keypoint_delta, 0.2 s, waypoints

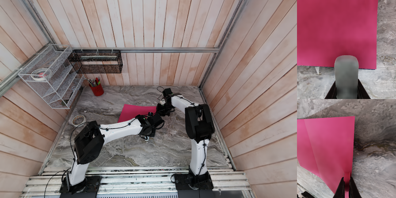R 68 747 463, -46 89 7, 87 46 -16, 8. L -2 749 331, 6 94 32, 98 1 -20, 28. Camera 800, 0 77 64, 100 0 0

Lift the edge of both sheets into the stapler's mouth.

R501500501506503498491495501 L500503504471501506525501494
